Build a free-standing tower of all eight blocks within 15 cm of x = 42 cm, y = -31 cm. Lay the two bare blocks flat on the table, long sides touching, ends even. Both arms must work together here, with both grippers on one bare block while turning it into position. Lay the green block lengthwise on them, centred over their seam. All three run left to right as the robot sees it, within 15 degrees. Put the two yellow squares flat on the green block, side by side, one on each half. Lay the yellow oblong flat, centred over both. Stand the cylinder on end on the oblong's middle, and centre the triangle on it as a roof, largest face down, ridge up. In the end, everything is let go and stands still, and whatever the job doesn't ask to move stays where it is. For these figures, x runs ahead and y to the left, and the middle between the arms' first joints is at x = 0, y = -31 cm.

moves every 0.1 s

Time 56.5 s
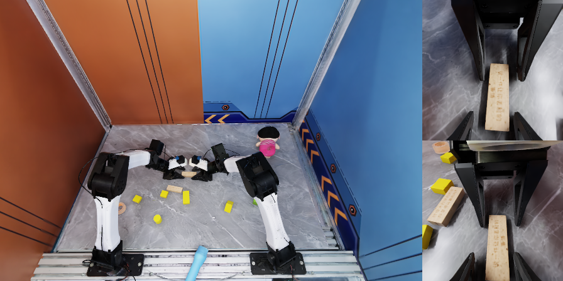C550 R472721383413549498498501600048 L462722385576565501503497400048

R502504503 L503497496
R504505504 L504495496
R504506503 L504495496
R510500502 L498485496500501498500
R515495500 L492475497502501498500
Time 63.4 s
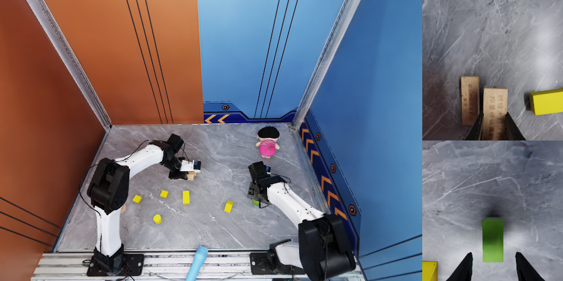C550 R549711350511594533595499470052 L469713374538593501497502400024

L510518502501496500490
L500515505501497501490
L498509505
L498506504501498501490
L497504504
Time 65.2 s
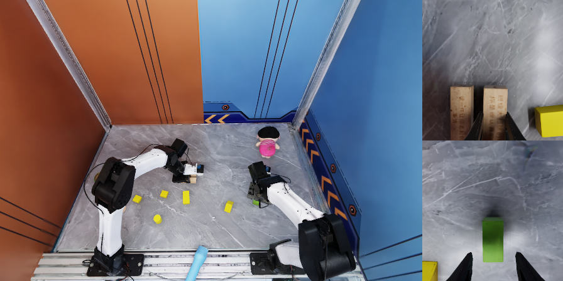C550 R549711350511594533595499470052 L470719373536593501500501400024

L497509500498500501490
L497507500
L498505500
L499502501
hold
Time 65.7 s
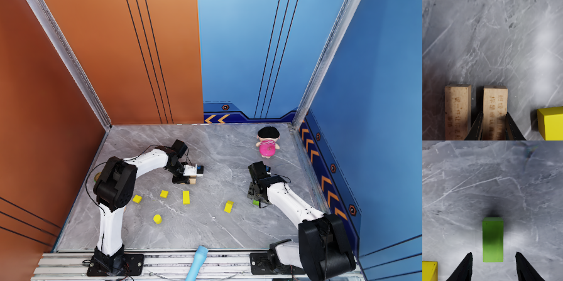C550 R549711350511594533595499470052 L469721373535594500501500400024

hold
hold
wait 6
L500499500499500500514
L500500500499500500508
hold
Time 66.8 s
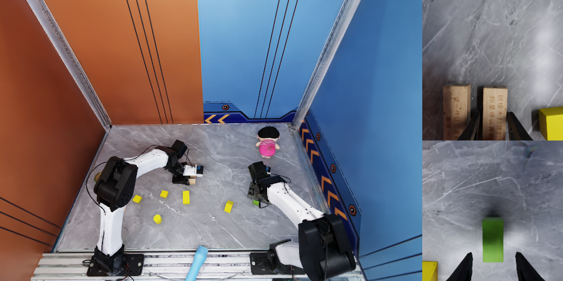C550 R549711350511594533595499470052 L469722373535594500501499400034

L501498500
L501497500
L502497501
L502497501
L501489500
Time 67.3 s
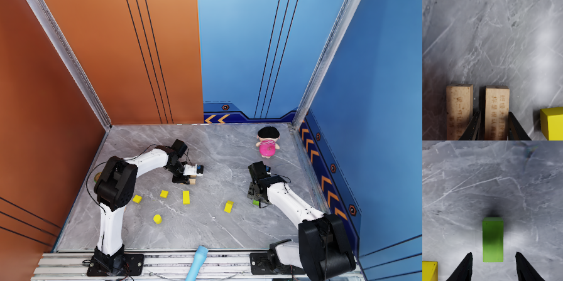C550 R549711350511594533595499470052 L469721374535594500501500400032

L500481499
L500475498
L500470498
L500477503501500499523
L500482510502500499523
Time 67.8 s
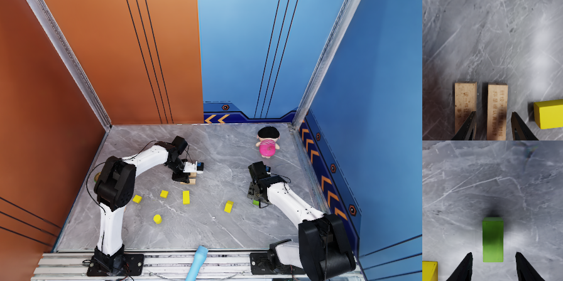C550 R549711350511594533595499470052 L469717375534594499501498400048

L500490515502500499533
L499499517501500499521
L499506510499501500526
L498509501498501501516
L499504497498501500508
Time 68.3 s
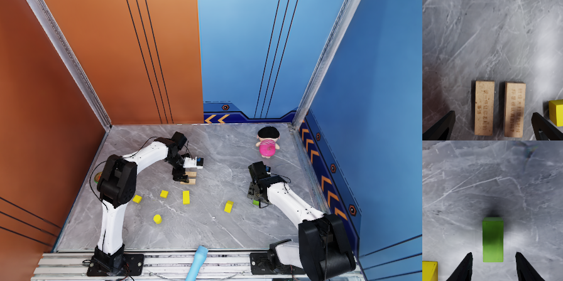C550 R549711350511594533595499470052 L469716380535594500501500400089

L501499498
L501499498
L501499498
L501506499
L501513499
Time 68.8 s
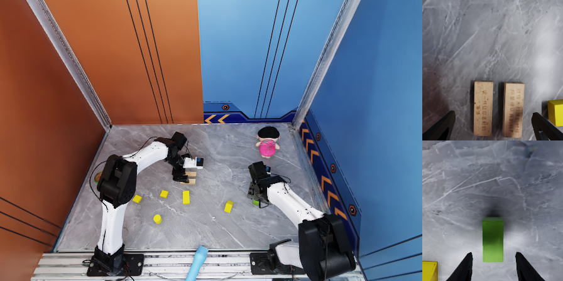C550 R549711350511594533595499470052 L469716380535594500501499400089

R501508503 L500518499
R501516505 L499522498
R501526507 L499520498
R502536505498499500500 L500516499
R503532503 L500511500
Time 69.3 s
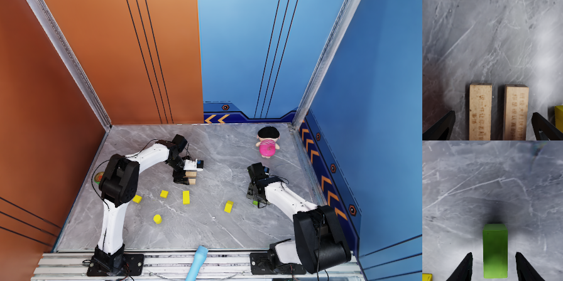C550 R549717352511594532595499470052 L469720380535594499501499400089

R502524503 L500508499
R501513504 L499508498
R501510501 L499508498
R502510498 L499508497499500501460
R502510495 L499508498499500501460
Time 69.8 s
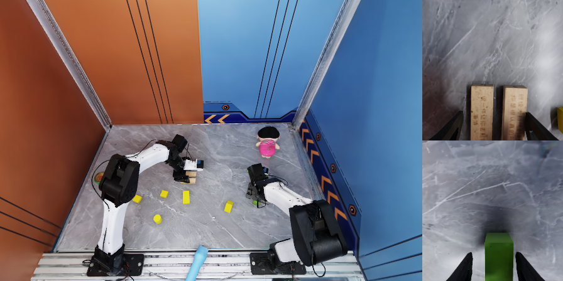C550 R549719354510593534595501470052 L469720380535593500501499400071

R502510494 L499507498499500501472
R503511493 L499505498500500500492
R502509494 L499503498500500500494
R501505497 L499503498500500500495
L499503498500500501495
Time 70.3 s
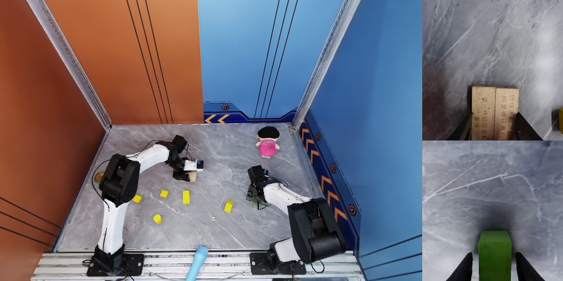C550 R550721353510594532596500471052 L469721380536593499501499400048

R500500501501500500470 L499503498500500501505
R500500500500500500470 L499503498
R500500499500500500484 L499503498
R501500499500500499494 L499503498
R501500499500500499494 L499503498
R501500499500500499494 L499503498
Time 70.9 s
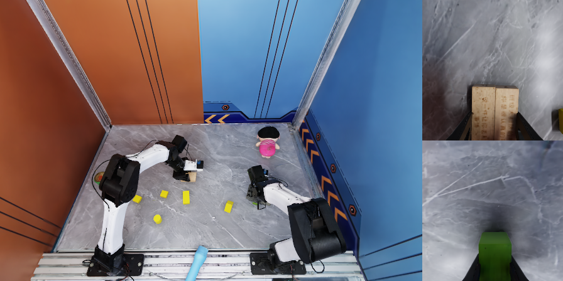C550 R549721353510594533596500471029 L469721380536593499501499400048

R501500499500500500504 L499503498500500501526
L499503498500500501526
L499502499500500501516
L501499502
L501498502
L501498502
R498493500 L500498502
R495486501 L500498502
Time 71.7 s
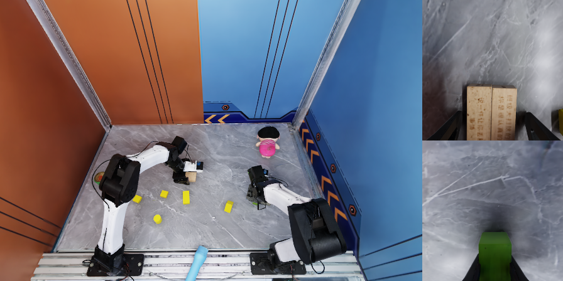C550 R550721353510594532596500471029 L469723379536593499501498400073

R475477508500491499500 L501488504503500499500
R456468519501482500500 L503477506506500498500
R433466530503464501500 L503468508508500497500
R424473532503451502500 L504459509510500496500
R419483524500440501500 L499455506508499496500
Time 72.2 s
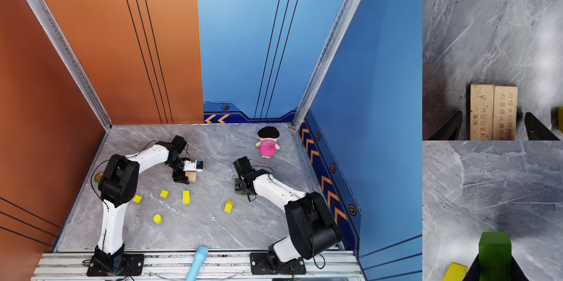C550 R534713359500593536600500499029 L469721380535594500501500400073

R417487520500434501500 L494454501506499497500
R417488519500434501500 L476455493505490497500
R419488517500435502500 L458455487504481497500
R423490514500436502500 L436458477502464497493
R426492511499437502500 L428461476502450497493
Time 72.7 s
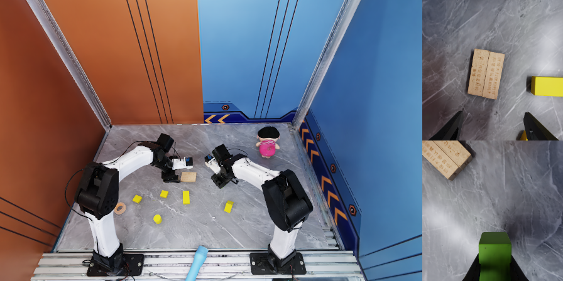C550 R503710369475594523566499575029 L456708373536593510521502402069

R427493509498439503500 L425471471501444497491
R428494508497440503500 L426479469500443497494
R430496509497449503500 L426490469500444497492
R434497508498457503500 L426497468500445497495
R446501505498473503500 L434503472501453498500
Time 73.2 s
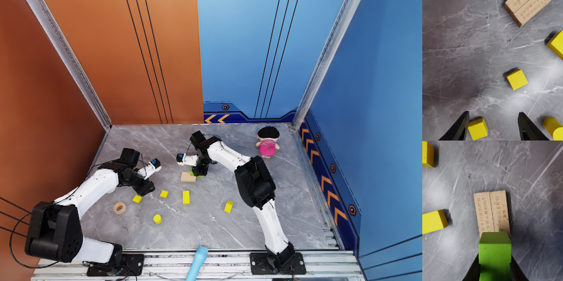C550 R476710380465594506510497599029 L426704358523593528579499438058

R457505503499485502500 L442506476502460499500
R474508499498493501500 L458509485503474499500
R483509500499497501500 L469511490504486500500
R490508498 L482511496503494500500
R492506498 L490510499503498500500
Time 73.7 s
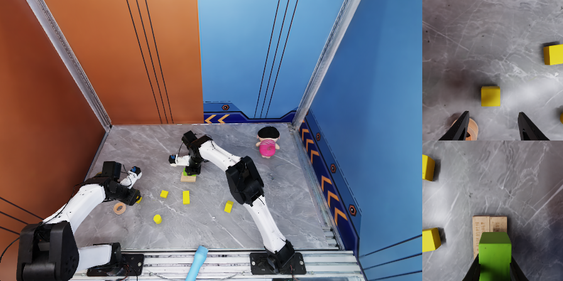C550 R469713382465594504502497600029 L411710351514594531593498463058

R492504498 L496506501502500500500
R493505497 L498506500
R494505496 L499504500
R494504496 L499503500
R494503497
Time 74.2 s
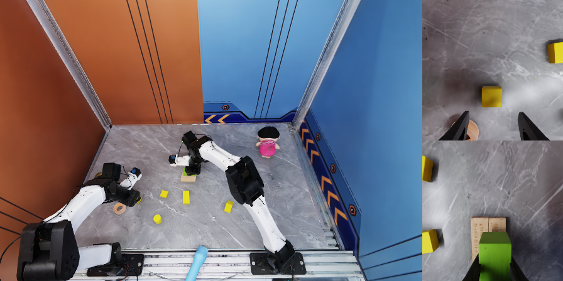C550 R469714382465593504502496600029 L411711351514594531593498463058

R493503497
R494502497
R494502497
R494499498
R495496499
R496496501
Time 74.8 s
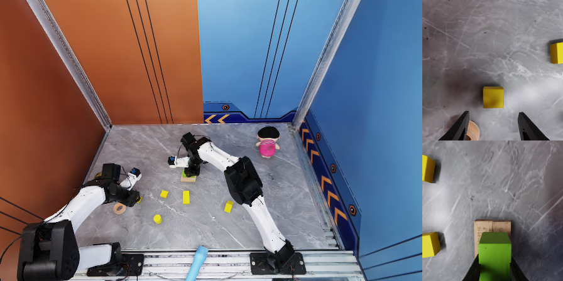C550 R468715381465594503501498600029 L411712351514594532593499463058

R498496501
R499497501
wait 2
R500502499499501499500
R499504498
R499507498498500498500
